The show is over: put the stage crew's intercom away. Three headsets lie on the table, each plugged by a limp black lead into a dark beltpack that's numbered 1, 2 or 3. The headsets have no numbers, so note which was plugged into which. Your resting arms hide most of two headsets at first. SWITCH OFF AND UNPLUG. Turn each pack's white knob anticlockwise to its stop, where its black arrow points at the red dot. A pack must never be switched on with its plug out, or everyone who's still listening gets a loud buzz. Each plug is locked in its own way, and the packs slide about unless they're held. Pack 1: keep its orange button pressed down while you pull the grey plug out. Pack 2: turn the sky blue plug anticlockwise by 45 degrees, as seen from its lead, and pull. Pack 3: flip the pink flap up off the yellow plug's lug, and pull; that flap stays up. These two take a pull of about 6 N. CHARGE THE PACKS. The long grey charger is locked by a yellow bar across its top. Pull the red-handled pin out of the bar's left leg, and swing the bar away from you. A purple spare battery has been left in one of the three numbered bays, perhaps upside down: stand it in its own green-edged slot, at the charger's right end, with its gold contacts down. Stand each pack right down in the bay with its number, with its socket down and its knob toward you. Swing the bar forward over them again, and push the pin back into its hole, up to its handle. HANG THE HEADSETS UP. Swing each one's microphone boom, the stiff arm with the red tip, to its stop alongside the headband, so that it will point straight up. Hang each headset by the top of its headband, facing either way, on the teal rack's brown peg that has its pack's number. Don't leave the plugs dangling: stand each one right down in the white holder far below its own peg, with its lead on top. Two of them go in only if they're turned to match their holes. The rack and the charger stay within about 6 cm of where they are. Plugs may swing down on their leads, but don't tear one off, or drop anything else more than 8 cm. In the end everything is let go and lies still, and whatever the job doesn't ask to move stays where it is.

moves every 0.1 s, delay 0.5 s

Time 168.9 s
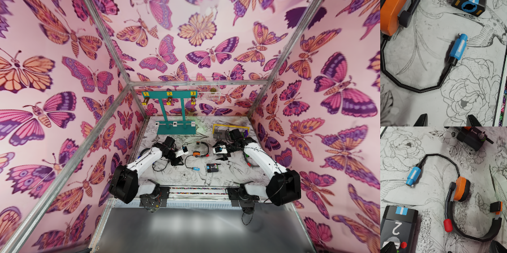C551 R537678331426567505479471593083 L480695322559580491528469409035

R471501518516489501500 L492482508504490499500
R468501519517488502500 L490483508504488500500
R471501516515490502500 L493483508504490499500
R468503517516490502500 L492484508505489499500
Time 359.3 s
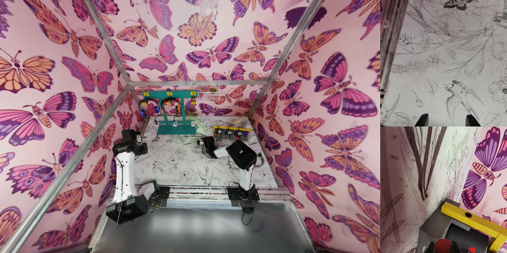C551 R541707384522538590488410541013 L414666333490591540597501522033

R493472509513504512490
R494472508511503511490
R494475508510503510490
R494476507509502509490
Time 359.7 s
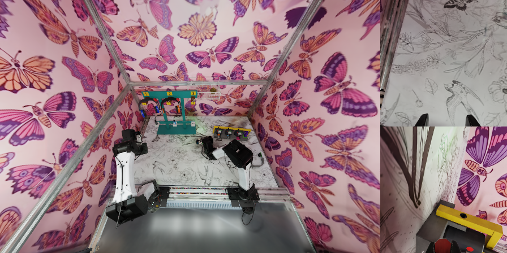C551 R540708385524531592492406534013 L414666333490591540597501522033

R494478506508502508490
R496484503506501506490
R498490502503501504490
R499493501
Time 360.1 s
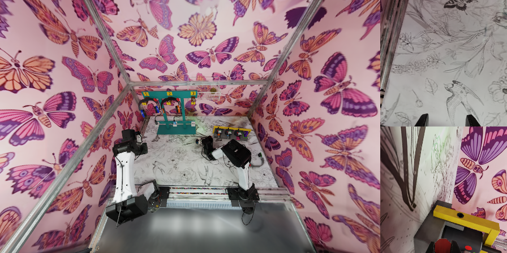C551 R540707385525528593495405530013 L414666333490591540597501522033

R500494501
R500496500
R500497500
R500498500
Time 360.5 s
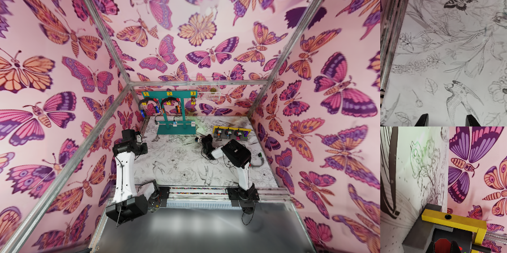C551 R538703387525524594502403524013 L414666333490591540597501522033

hold
hold
hold
hold
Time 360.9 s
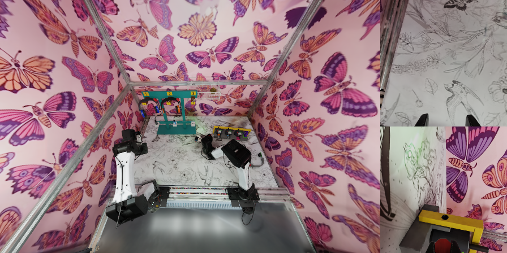C551 R538702387525523594503403523013 L414666333490591540597501522033

hold
hold
hold
R494500514501501500490
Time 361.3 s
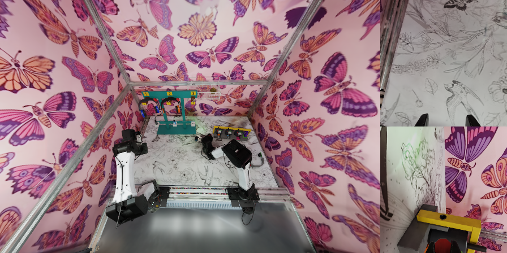C551 R538701387525523594503403523013 L414666333490591540597501522033

R488501527501503500490
R489503528500503500490
R495520526497502497490
R503533521494502494490
R504534522494501494490
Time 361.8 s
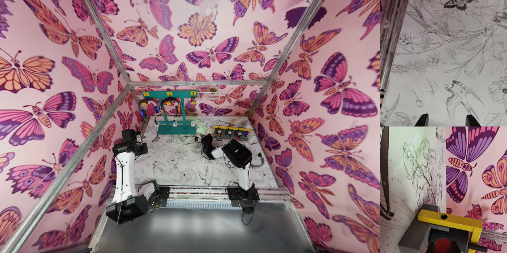C551 R538701388525523594503403523013 L414666333490591540597501522033

R506530519494500495490
R507525516495499495490
R507524514496499496490
R506526512496498495490
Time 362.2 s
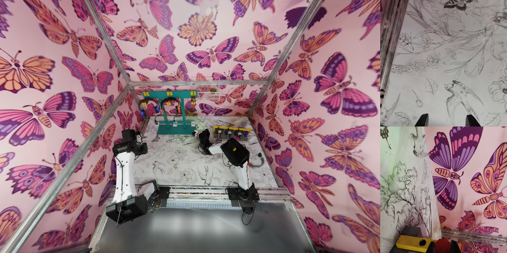C551 R532696397526519595507402518013 L414666333490591540597501522033

R505527510495498495490
R504524507496498496490
R505520504497498497490
R508519502497498497490
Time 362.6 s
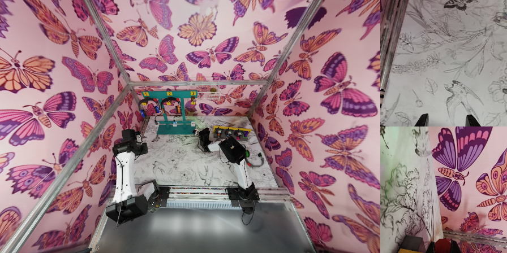C551 R534698403528520594507402519013 L414666333490591540597501522033

R510520501497498497490
R509520500497499497490
R507520498497499496490
R504519498497498497490
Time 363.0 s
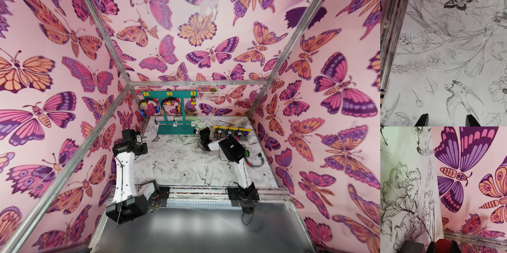C551 R536700405528521594506402520013 L414666333490591540597501522033

R504519497497498497490
R504520497497499497490
R504519497497499497490
R504517499497499497490
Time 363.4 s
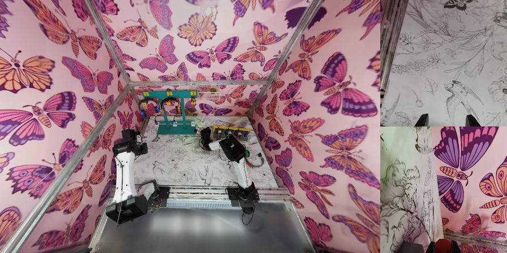C551 R537700406528521594506402520013 L414666333490591540597501522033

R503515499497499497490
R502510499
R500504500
hold
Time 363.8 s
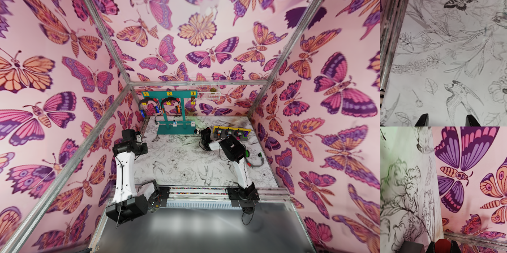C551 R537701405527521594505402520013 L414666333490591540597501522033

hold
hold
R502499500
R505499500
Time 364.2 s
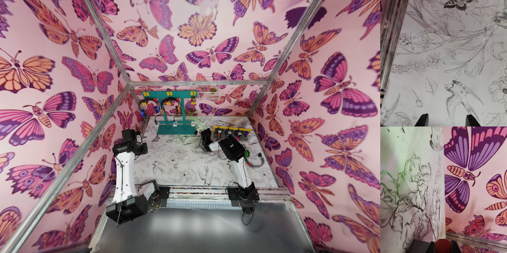C551 R538705405527523594503403523013 L414666333490591540597501522033

R506499499
R507499499
R506497499
R505495500
R506495500
R508495500
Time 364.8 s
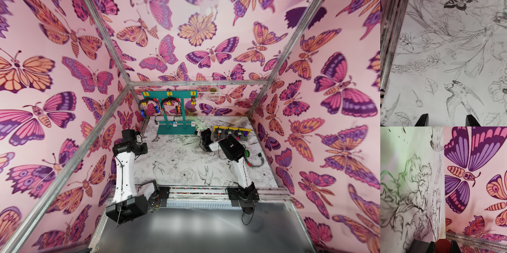C551 R539706405527523593502403523013 L414666333490591540597501522033

R508495500
R508495500
R508495500
R508495500
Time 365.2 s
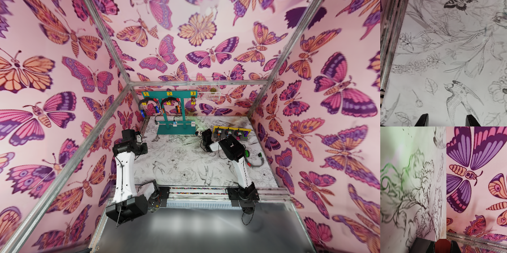C551 R540706405526523594502403523013 L414666333490591540597501522033

R507495500
R507496500
R507496500
R507496500
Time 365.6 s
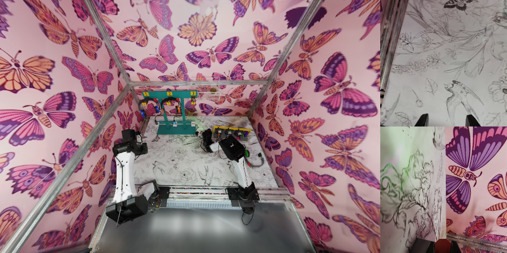C551 R540706405525522594502403523013 L414666333490591540597501522033

R506497501
R503498501
R497498500
R495497500
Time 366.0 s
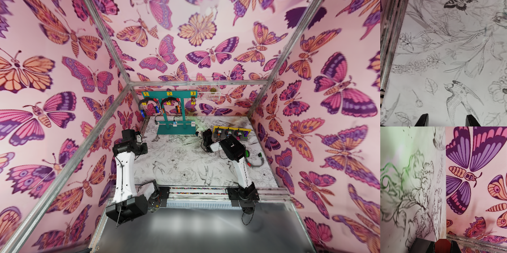C551 R540706404524523594502403523013 L414666333490591540597501522033

R495497500
R495498500
R495498500
R495498500
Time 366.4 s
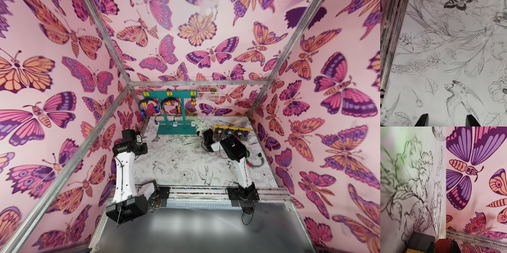C551 R543706404528524593502403524013 L414666333490591540597501522033

R496498500
R496498500
R497498501
R500498500
R503498500501501500490
R507498499
R509499498501502500490
R511499497501502500490
R514500497500503499490
R517500497500503499490
R519501498500504498490
R516501499500503498490
R517501499499504498490
R514501499499503498490
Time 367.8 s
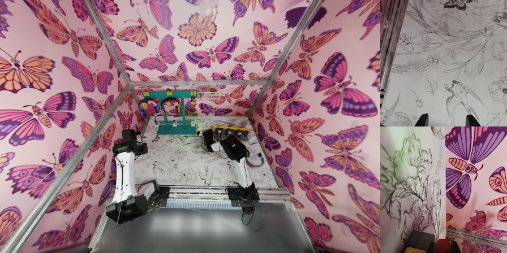C551 R544706404529523593503403523013 L414666333490591540597501522033

R511500499499502499490
R508500499500501499490
R505500499500500499490
R502499499500499500490
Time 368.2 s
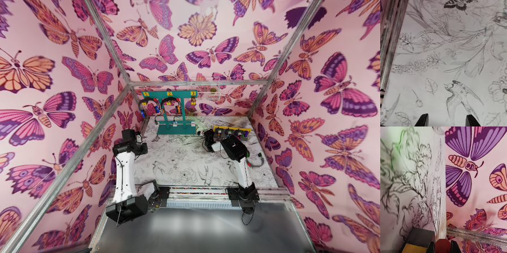C551 R545706404529523593503403523013 L414666333490591540597501522033

R501499499
hold
hold
R502499499
R502499499
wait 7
